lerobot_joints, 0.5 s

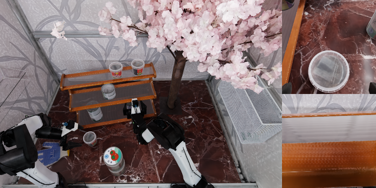R joints 41 134 60 74 31 1, 469 -12 90, 99 17 0, 17 -98 -3, 92. L joints 24 97 55 -68 54 115, 252 266 96, 13 -83 -55, -99 -16 0, 93. Camera -112 -58 887, 63 0 -77, -1 -100 0
{"right_j1.pos": 41.1, "right_j2.pos": 134.0, "right_j3.pos": 59.7, "right_j4.pos": 74.3, "right_j5.pos": 31.0, "right_j6.pos": 1.4, "right_grip.pos": 99, "left_j1.pos": 24.1, "left_j2.pos": 97.3, "left_j3.pos": 54.7, "left_j4.pos": -67.6, "left_j5.pos": 54.2, "left_j6.pos": 114.6, "left_grip.pos": 100}

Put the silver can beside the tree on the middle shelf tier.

{"right_j1.pos": 41.0, "right_j2.pos": 134.6, "right_j3.pos": 59.8, "right_j4.pos": 74.3, "right_j5.pos": 29.3, "right_j6.pos": 0.2, "right_grip.pos": 93, "left_j1.pos": 24.1, "left_j2.pos": 97.3, "left_j3.pos": 54.7, "left_j4.pos": -67.6, "left_j5.pos": 54.2, "left_j6.pos": 114.6, "left_grip.pos": 100}
